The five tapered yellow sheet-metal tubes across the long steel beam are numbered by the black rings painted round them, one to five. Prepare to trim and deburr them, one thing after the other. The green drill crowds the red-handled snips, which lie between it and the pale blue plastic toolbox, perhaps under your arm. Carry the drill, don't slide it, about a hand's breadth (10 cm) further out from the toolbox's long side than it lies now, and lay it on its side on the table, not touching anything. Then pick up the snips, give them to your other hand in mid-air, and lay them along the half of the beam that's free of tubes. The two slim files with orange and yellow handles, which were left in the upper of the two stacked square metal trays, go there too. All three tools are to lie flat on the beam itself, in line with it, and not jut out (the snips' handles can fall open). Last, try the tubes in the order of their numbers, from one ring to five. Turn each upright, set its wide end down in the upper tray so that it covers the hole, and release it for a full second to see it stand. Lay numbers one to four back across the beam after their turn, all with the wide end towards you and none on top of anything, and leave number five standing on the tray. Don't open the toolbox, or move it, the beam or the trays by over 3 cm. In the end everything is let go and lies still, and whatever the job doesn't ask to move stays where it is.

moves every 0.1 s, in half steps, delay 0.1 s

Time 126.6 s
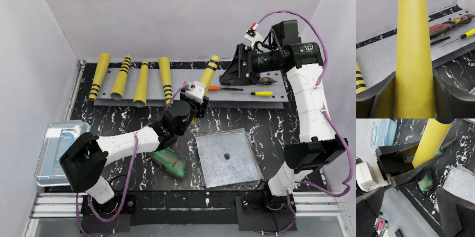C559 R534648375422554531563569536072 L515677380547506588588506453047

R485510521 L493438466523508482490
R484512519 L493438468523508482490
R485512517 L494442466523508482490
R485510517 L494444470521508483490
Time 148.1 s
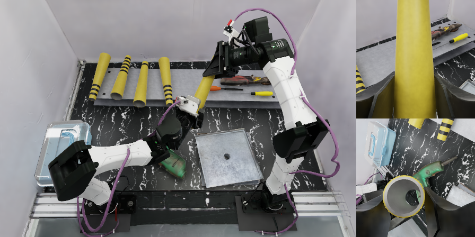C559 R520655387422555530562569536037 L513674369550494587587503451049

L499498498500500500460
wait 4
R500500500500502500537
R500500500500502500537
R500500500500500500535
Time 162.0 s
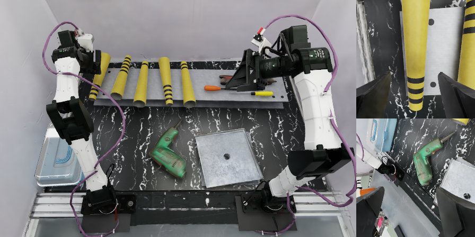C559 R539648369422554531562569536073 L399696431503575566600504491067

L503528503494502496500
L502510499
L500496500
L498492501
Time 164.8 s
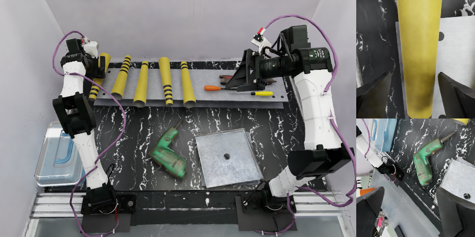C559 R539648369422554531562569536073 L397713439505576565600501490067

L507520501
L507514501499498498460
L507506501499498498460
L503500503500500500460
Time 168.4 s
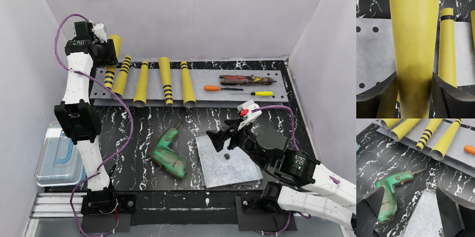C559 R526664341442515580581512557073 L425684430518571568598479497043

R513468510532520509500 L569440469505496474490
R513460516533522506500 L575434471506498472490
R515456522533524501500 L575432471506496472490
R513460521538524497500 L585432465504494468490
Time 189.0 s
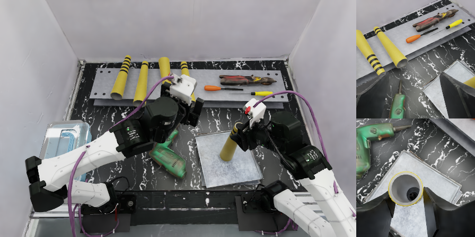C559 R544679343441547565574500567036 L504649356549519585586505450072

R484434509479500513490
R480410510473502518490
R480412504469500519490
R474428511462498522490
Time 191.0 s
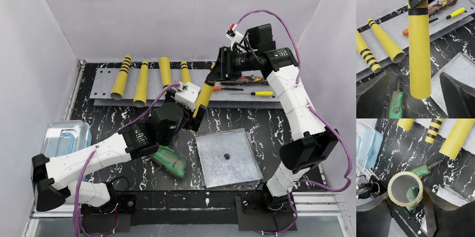C559 R523657386427556539568559544036 L506659357550523584585506448072

R495484487479496513490 L504492520505498491500
R494484490481496512490 L502498521503498492500
R494488492480496510490 L502498521504498494500
R494490492480496510490 L502498521504496494500
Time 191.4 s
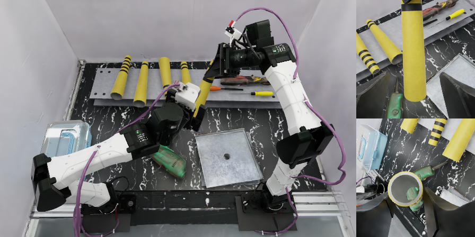C559 R522656388425555537566562541036 L506660358550522584585505448072

R494488492479496511490 L504498520504496494500
R496490484480496510490 L501496519504496494500
R501490480482496509490 L501492517504496494500
R503490475483498507490 L498488516504496494500
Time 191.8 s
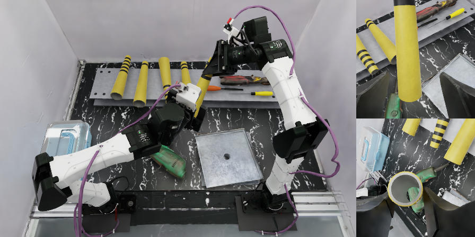C559 R520656391424555536565564540036 L507662359550522584585505448072

R504488472486496508490 L498486516504496494500
R503488475488496507490 L498486516504496494500
R503490475488496507490 L498486516504496494500
R502490478490496506490 L499488513504498494500
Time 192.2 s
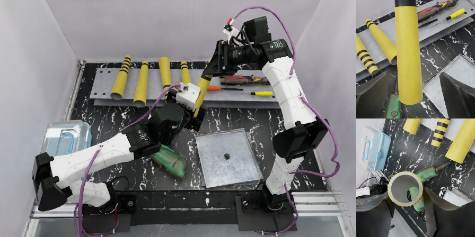C559 R520656390424555534565566538036 L507662359550522584585505448072

R501490482492498506490 L499492509
R499492487494498502490 L501494502
R500496494
hold
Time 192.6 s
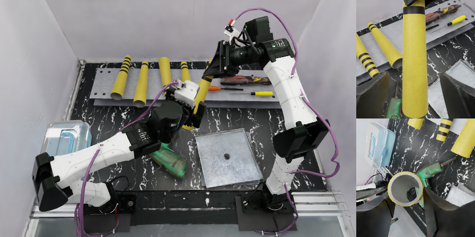C559 R521654387422554531563569536036 L507660361549519585586503450072

hold
R501506502
R501506502
R501506502
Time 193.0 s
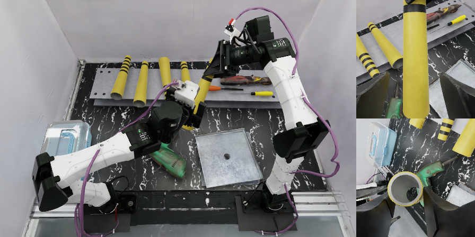C559 R521654387422554531562569536036 L507660361549519585586504449072

R501506502
R501506502
R501506502
R501506502
R501506502
R501506502 L509522518
R501504502 L521542535500498500500
R501504502 L523544536
L526546543
L526538543
L525522539506500493500
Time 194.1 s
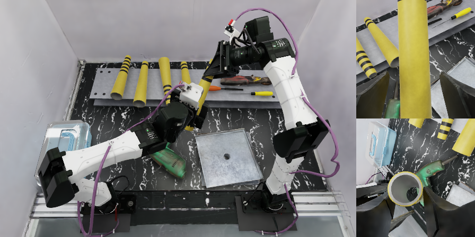C559 R521654387422555530563570535036 L510669365548522585586505449072

L521518535506500493500
L515506522504500494500
L511494515504500494500
L505490511504498494500
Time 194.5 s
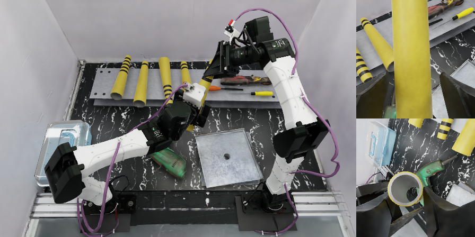C559 R521655387422555530563569535036 L512673369549521585586505449072

L502492510502498495500
L502494510
L502496510
L501496508
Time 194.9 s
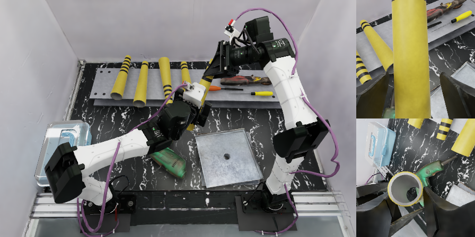C559 R521654387422555531563569535036 L512672369549519585586504450072

L502496506
L502494504501500497460
L501492502501500497460
L501494502501500497460
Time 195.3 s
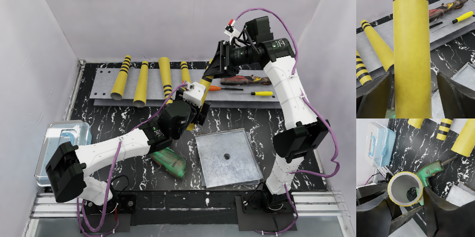C559 R521654387422555531563569535036 L512673370548519585587504450047

L502494499501500497460
L502494499501500497460
L502494499501500497460
L502494499
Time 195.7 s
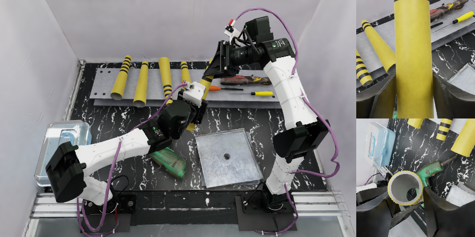C559 R521654387422555531563569535036 L512673370548519585587504450047

L502494499
L502496499
L502496499
R500498500501500502538 L502496499
R500498500501500502538 L502494499
R498498501501500502536 L502496499
hold
R500498496
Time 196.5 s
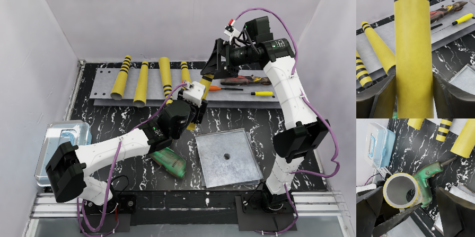C559 R521655388422555531563569536072 L512672370548518586587504450047

R500498496
R500498496
R513490484
R525484470
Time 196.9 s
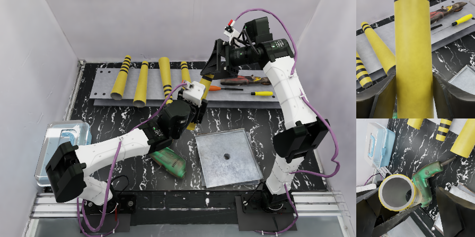C559 R521655388422555531563569536072 L513672370548518586587504450047

R545478451
R559472439
R560478436
R560482432 L476504510494498502490
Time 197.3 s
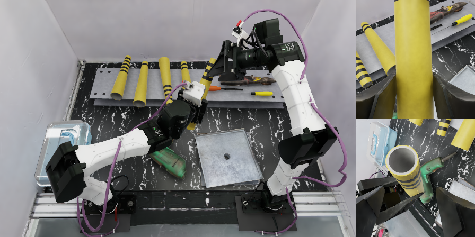C559 R527651382422553533562570535072 L513672370548518586587504450047

R560490430496494495500 L455506521491496504490
R551500440494494496500 L447508524489494505490
R540504449492494497500 L427506528485492506490
R528506458492494497500 L419502525485494506490
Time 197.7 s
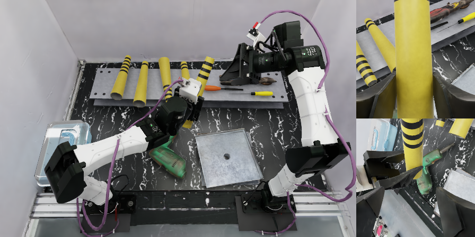C559 R535647374422552535563569536072 L508673374546521586588503452047

R523506462492494497500 L409502527483494507490
R519508473495496498500 L428500519487496505490
R513506479495496498500 L431502518484496504490
R506504482 L433504517483498505490
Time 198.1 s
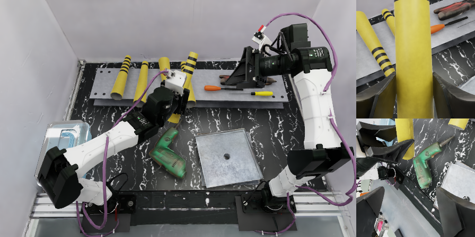C559 R539647371422553533563569536072 L496674380541528587590503457047

R504506488 L419504525481496506490
R502506490 L429492521486494504490
R503504492 L432482519488496503490
R502504495 L433478517488498503490
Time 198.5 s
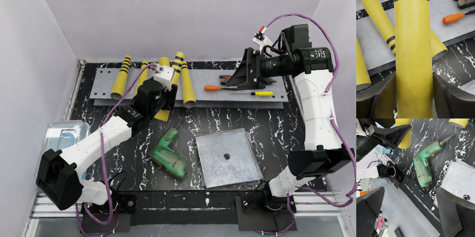C559 R539647369422554532563569536072 L484678385535537586592502461047

R503502497 L423480523486498504490
L430482520489496505490
L432488519487498505490
R500498504 L436494518485500506490
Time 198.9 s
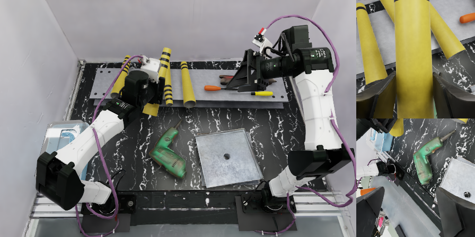C559 R539648368422555531563569535072 L473677389531543585594500466047

R498498505 L426498526483500507490
R498500505 L436502524486498508490
R498502505 L436510522484500509490
R498502505 L437510522482502509490
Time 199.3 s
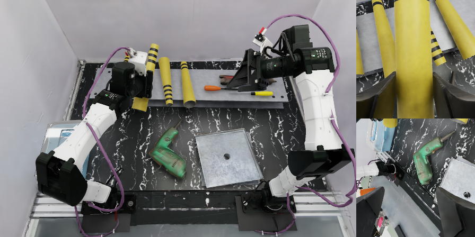C559 R539647368422555531563569536072 L461677395526548583596499471047

R498502505 L427506528480500508490
R500502504 L436502524484498509490
R500500504 L437506520483500507490
L437510515482502508490
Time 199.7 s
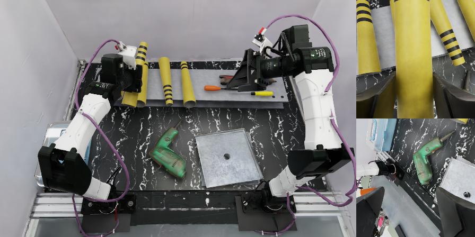C559 R539648368422555531563569535072 L450678400522555581597500475047

L426508524480500508490
L435504520483498507490
L434508519482500508490
L437510515481500506490
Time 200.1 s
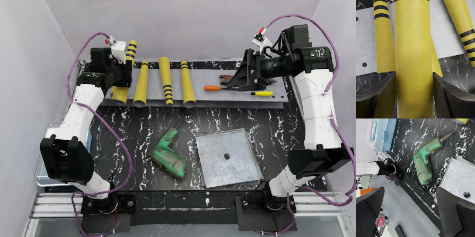C559 R539648368422555531563569536072 L441679405518560578598500478047

L425506522479500507490
L435508516483498505490
L436510512481500506490
L437512511478500505490
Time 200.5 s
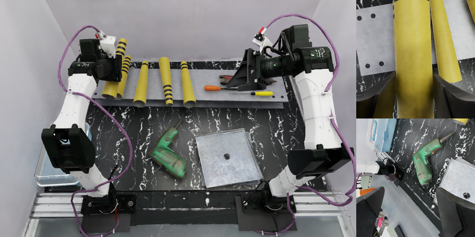C559 R539648369422555531563569536072 L430680410513565574598501482047

L426508520478500505490
L436508513480500504490
L433518506478498505490
L439520504476500504490
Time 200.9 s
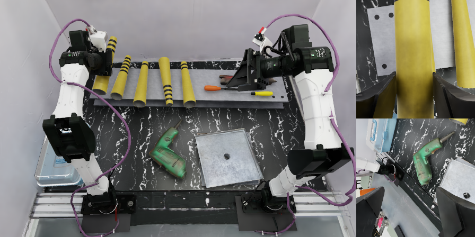C559 R539648369422555531563569536072 L419680416509570571599502485047

L429516512476498504490
L442516507479500502490
L453544496477500501490
L469568489475502502490
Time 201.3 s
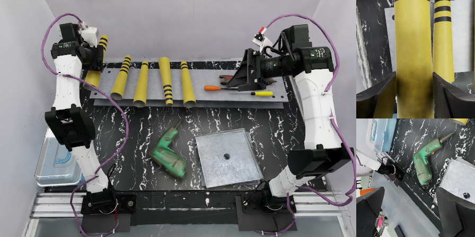C559 R539648369422555531563569536072 L407683422505575566599504489047

L479564491478502500490
L487574499483502501490
L488578498487502499490
L490566496491502499490
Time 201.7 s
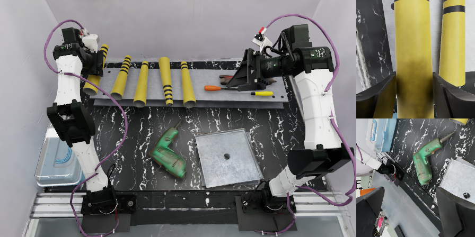C559 R539648369422555531563569536072 L406692422506580560599502488047

L491568499492502501490
L491558504
L492554508
L493554505496502500490
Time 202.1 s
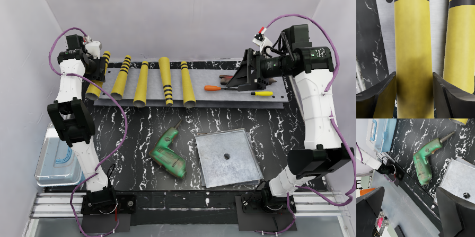C559 R539648369422555531563569536072 L406701422506582557599501488047

L493544503
L492538501
L494536496
L493534494494502500490
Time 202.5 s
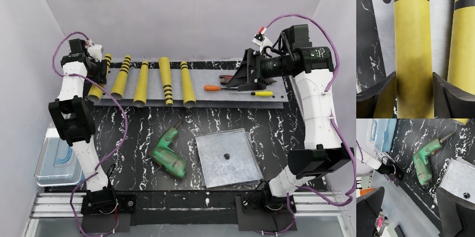C559 R539648369422554531563569536072 L406707424506582557599501488047

L494532496494502500490
L494532496494502500490
L493534494494502500490
L494530492494502500490
